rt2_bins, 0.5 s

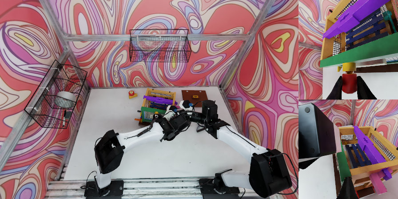R 335 -95 222, 47 82 -32, 88 -47 7, 0. L 320 21 206, 82 29 -49, -17 -69 -70, 21. Camera -119 63 905, 63 -1 -77, -2 -100 -1

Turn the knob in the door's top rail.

0 128 128 128 128 127 128 255 128 128 128 127 127 128 104
